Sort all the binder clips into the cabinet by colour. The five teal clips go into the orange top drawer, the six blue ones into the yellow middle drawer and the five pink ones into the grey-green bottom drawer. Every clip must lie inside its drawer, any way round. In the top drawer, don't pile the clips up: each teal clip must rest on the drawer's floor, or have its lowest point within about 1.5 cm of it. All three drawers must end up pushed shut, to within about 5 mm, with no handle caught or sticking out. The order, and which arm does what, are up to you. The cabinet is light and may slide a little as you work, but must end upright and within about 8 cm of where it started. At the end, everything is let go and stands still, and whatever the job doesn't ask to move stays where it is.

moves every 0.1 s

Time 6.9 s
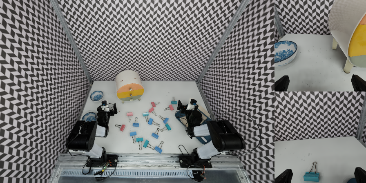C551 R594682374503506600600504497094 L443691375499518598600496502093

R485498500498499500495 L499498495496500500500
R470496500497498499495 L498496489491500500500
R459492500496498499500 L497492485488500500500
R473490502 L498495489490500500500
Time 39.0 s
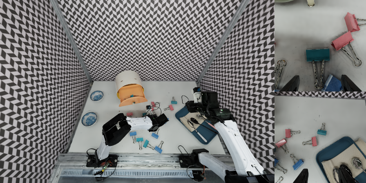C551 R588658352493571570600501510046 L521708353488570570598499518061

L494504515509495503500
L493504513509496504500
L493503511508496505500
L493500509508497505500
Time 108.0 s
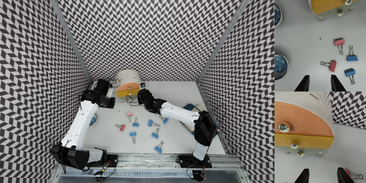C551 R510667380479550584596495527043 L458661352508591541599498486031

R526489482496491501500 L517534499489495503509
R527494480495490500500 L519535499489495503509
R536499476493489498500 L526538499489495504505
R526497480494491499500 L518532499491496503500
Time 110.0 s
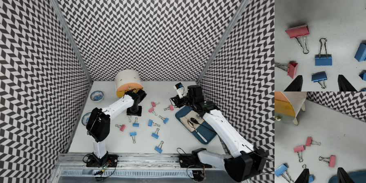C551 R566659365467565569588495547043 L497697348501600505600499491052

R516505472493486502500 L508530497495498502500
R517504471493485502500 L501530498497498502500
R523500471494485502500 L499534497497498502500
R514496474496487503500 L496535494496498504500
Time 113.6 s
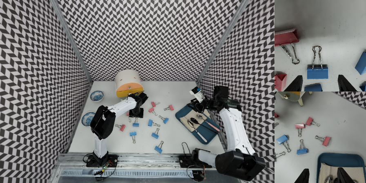C551 R587659353455571554577501564043 L500706350503600504600498493052

R495498495499499503500 L494509493496500503500
R496499496 L494509493496500503500
R497498497 L494509494497500503500
R497498497 L494509494497500503500
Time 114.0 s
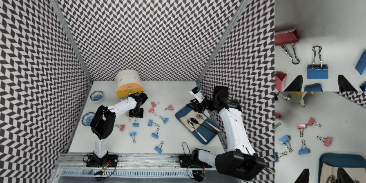C551 R586659353453571553577502564043 L500706350503600504600498493052

R498498498 L494509494497500503500
R498498498 L493516490496500504492
R498498498 L491524486496501504492
R498498498 L492532487497501503494
R498498498 L495535492498501502500
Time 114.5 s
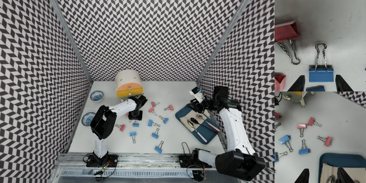C551 R586659353453571553577503564043 L497712346500600501600500492045

R498498498 L500534498
R498498498 L502534501
R498498498 L501528500
R499498499 L500521499
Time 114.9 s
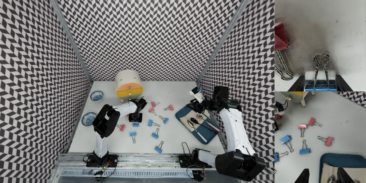C551 R586658352453571553576503565043 L497720346500600501600500492045

L500513499
L499510498
L498510497499501501463
L498510497499501501463
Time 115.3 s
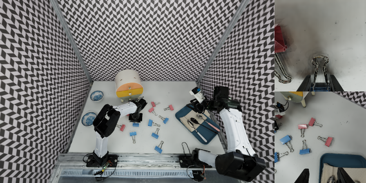C551 R586658352453570553576503565043 L498721346501600501600499492024

L498510497499501502481
L497510496499501502488
L497510496499501502488
L498510496498501502488
L497510496
L498510496
L498510496
L497510496
R486504505502502500500 L498499497
R472507509503504500500 L498489497
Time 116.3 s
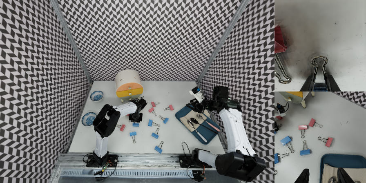C551 R583658352452570553576503565043 L498721346501600501600500492021

R462511512505506500500 L500479499
R476510512504509499500 L500479500
R481509518505513499500 L500473499
R479510522506514499500 L498469497
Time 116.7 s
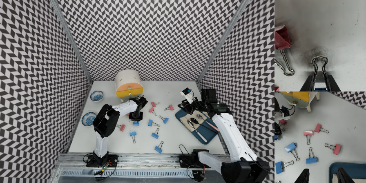C551 R571661353452568555577503564043 L498717347500600500600500492021

R470513522507514499500 L498462498500501500490
R480509520507512500500 L499466499
R483505523508514500500 L488466496504501499490
R480505525509515500500 L477468494506501500490
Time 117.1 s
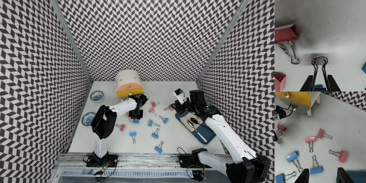C551 R562664356454566559580502560043 L498710347500600501600500492021

R469509524509514500500 L468467493507501500490
R478511521507512500500 L471475494506501501490
R481510523507514501500 L464481496507500502490
R479508524509515501500 L459486495508500503490
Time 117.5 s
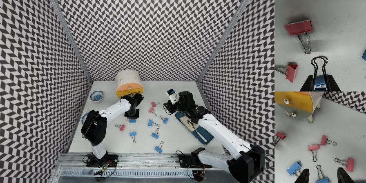C551 R550667359458563565584500555043 L491701345503600508600497492021

R469509524510514501500 L453485494510501503490
R477509520508512501500 L464484499510501502490
R480508522509513501500 L466482501512502501490
R478506522510514502500 L464484501512502501490
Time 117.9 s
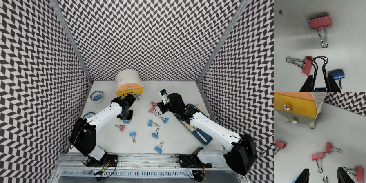C551 R539670363461560570587498550043 L480696343504599516600498492021

R469508523510514502500 L456485498512501502490
R476506519509511502500 L465485500511501502490
R477500522510512503500 L467485501512502502490
R474492524513513505500 L465486500511502502490
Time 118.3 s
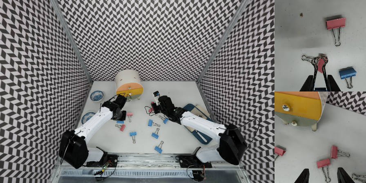C551 R529676366466558574589496545043 L469692342504597525600498492021

R464493525513513506500 L457485498512502502490
R472495519511511505500 L467486499510502502490
R475496520511512505500 L468486498511503501490
R475494522512512505500 L467487498510504501490
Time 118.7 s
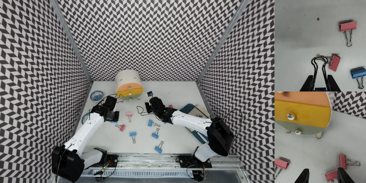C551 R519678370468553579592496540043 L457687341503594535600499494021

R465495523513512506500 L460487496511503500490
R473497518511510504500 L472487498510504500490
R474499517511511504500 L488493499506506500490
R473497519511512505500 L500498501503506500490
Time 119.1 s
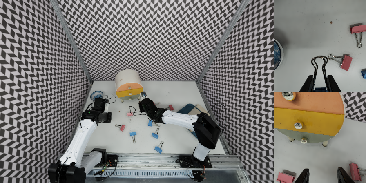C551 R507680373471547583594496535043 L448683340503591542600499494021

R465498521512512506500 L502501502501504500490
R475500516510510505500 L501501502
R477502515510510504500 L500501502
R477500516510511505500 L500501502
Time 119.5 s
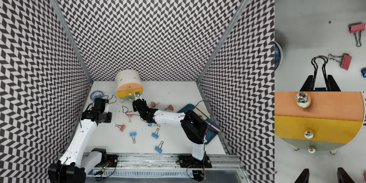C551 R497682377473541587595497531043 L448683340504591542600500492021

R472499518510511505500 L500501502
R475502514509509504500 L500501502
R486504515507508503500 L500501502
R495502517506508502500 L500501502
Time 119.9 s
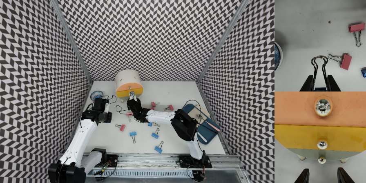C551 R488684381474536590596499528043 L449683340504591542600500491021

R499500519505507502500 L500501502
R501500518505507501500
R502502516504506501500
R504505516503506500500
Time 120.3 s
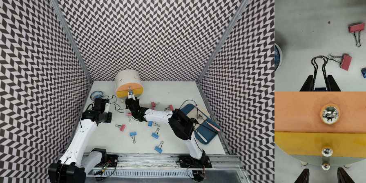C551 R485683384474533591596500527043 L449684340504590543600500491021

R505506516503506499500
R504506516503505499500
R504506513503505499500
R504507510503505499500
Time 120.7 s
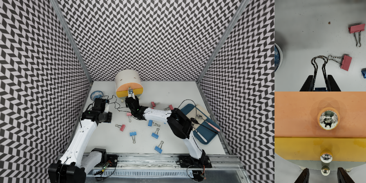C551 R484683387476533591597501525043 L449684340504590543600500491021

R504506508502504499500
R505505507502504499500
R505504506503504499500
R505505506502504498500
R505505506502504498500
R505505506502504498500
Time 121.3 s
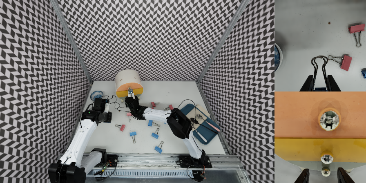C551 R484683387476532591597501525043 L449684340504590543600500491021

R506506506502504498500
R506507506502504498500
R506506505502504498500
R506504505502504499500
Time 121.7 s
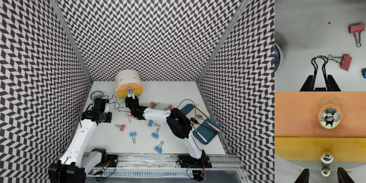C551 R484684387476533591597501525043 L449684340504590543600500491021

R506503505503504499500
R506502505503504499500
R506503505502504499500
R506504505502504498500
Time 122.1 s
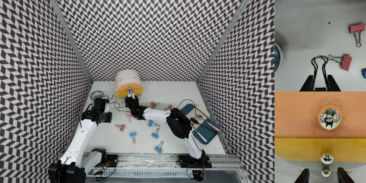C551 R484684387476532591597501525043 L449684340504590543600500491021

R506504504502504498500
R506503505502504498500
R506503505502504498500
R506504504502504498500
R506504504502504498500
R506504505502504498500
R506504504502504498500
R506504504502504498500
R506504504502504498500
R506504504502503498500
R505505512502504498500
R503506520502504498500
R502506524502504499500
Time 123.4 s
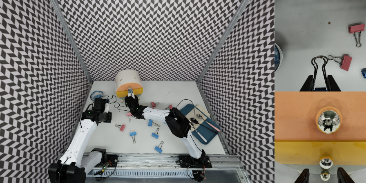C551 R484684391478531592597501523043 L449684340504590543600500491021

R502506524502503498500
R502506517501502498500
R500504511
R499504505500500498466
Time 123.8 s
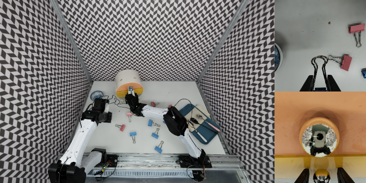C551 R485685396480530593598501521035 L449684340504590543600500491021

R499504502500500498466
R499505502500500498482
R500505502500500498487
R500505502500500498487
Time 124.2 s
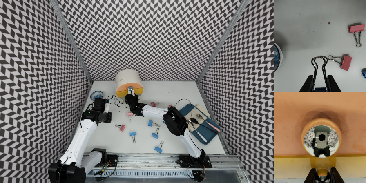C551 R484685396480530593598501521023 L449684340504590543600500491021

R500505501500500498487
R500505501
R500505501
R500505501
R500505501
R503505487
R505504472
R507504472
R510504463499501498490
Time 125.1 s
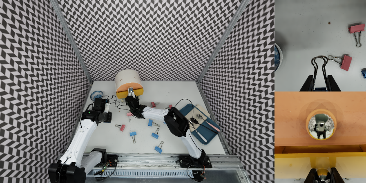C551 R485685392480529593598501521023 L449684340504590543600500491021

R510503458
R509503462499501498490
R509502459498501497490
R509501457
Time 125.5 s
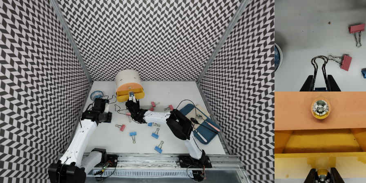C551 R487685382480529594598501520023 L449684340504590543600500491021

R509502461
R509501459
R509500458
R509500462
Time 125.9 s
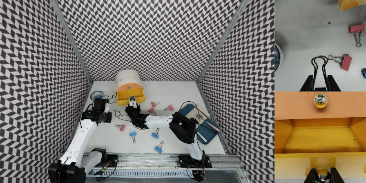C551 R489685372481529594598501520023 L449684340504590543600500491021

R508500469
R506500481499499498524
R505500487499499498524
R505499489499499498518
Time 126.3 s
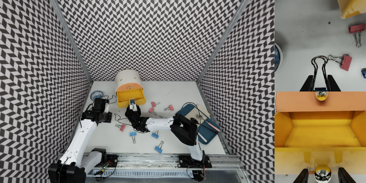C551 R489686367481530593598499520046 L449684340504590543600500491021

R505494492
R505493493
R504493493
R504492494
R504492494
R504492494
R504492494
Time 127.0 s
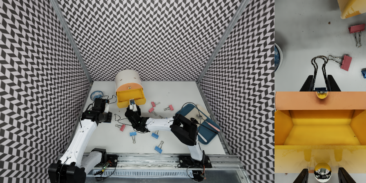C551 R489687367481531593598498520046 L449684340504590543600500491021

R509487480
R514482468
R513479469
R523482480499502503500 L507493510500505503490
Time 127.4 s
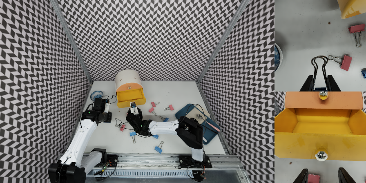C551 R491684359479532592597497523046 L449684340504590543600500491021

R537491492496504502500 L515486520500509505490
R550500496494505500500 L521478530500512508490
R538500500495504500500 L517479527502510507490
R537499501495503501500 L514478525502510508490
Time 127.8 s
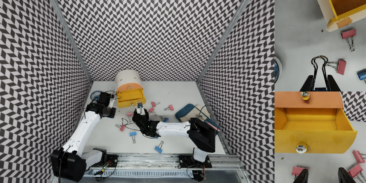C551 R503681356482535592598497520046 L455680347506591541598503481021

R537501499494502501500 L513479524501511509490
R545505497492502500500 L518475531501513510490
R535502499494502501500 L515480524501511509490
R534501499494501502500 L513483521500511509490
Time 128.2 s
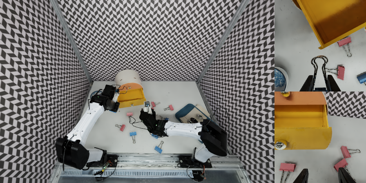C551 R515681356484539591598498518046 L460674355505591542595508471021

R536504498493500501500 L513484519499512510490
R545507496491501500500 L516481525500513511490
R535503498493501501500 L513485520500511509490
R533503497493501501500 L511487517500511510490
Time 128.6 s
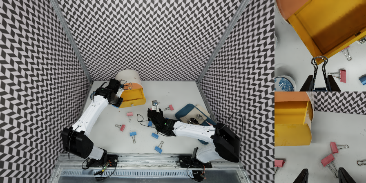C551 R527680356485545588599499517046 L465670363503591541590515460021

R535507496492500500500 L510488516499512510490
R544510495491500499500 L513486520500514511490
R535507496493500500500 L510490516500512509490
R532505496493499499500 L509492513500512510490
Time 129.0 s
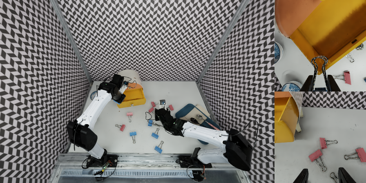C551 R539680355487549586599501514046 L469666368502591542585520451021

R533508495492499498500 L509492513499513510490
R541510494491499497500 L512490517500515511490
R534508495493499498500 L510494514500512509490
R532508494492498498500 L508497511500512510490
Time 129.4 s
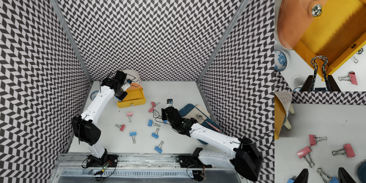C551 R552680355489554583599502512046 L472664373501591542576526441021

R533509494491497497500 L507497510500513510490
R541511493490498497500 L509495513501515511490
R532509493492498498500 L507496511500512509490
R529510492492497498500 L506498509500513510490
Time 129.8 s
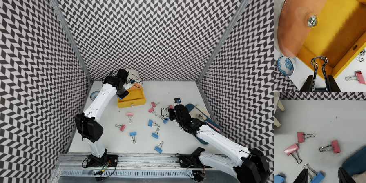C551 R564680354491559580600502510046 L474663376500591542567531432021

R531511492491496498500 L506500509500513510490
R539511492490497497500 L507500510501515511490
R529509493492497498500 L507500509501512509490
R526509492492495498500 L506500509501513509490
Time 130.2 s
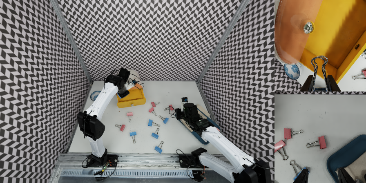C551 R576681354494563577600501506046 L475664378498591542557535426021

R526509493491495499500 L506500509501513509490
R531507494492496499500 L506500510502513509490
R526504494494496500500 L507501509502512508490
R510500496496494500500 L508502512502516510490
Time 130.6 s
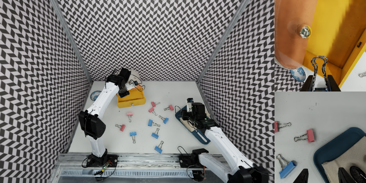C551 R588684352497570571600500505046 L475664379497591542545539419021

R500496498499494501500 L510503516503519512490
R495495500500495501500 L510506517503517511490
R495493502501496501500 L509508516503514509490
R496492503502497501500 L507507513502510507490
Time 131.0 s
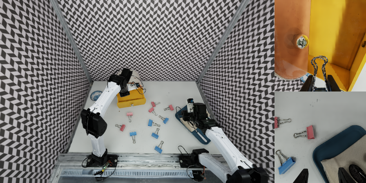C551 R588685351494572569600500508046 L477666382497590544529543414021

R497492503 L506508511502507506490
R497492503 L505512510501506505490
R497492503 L505514509501505505490
R498492503 L505515508500505505490
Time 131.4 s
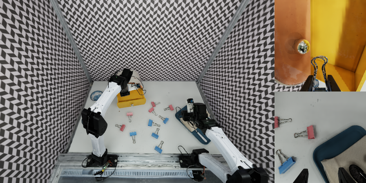C551 R588685351494572569600500509046 L477668384496589545523545414021

R498492503 L504512507500504504490
R498492503 L504509506500503503490
R497492503 L504508504500502503490
R498492503 L503508503
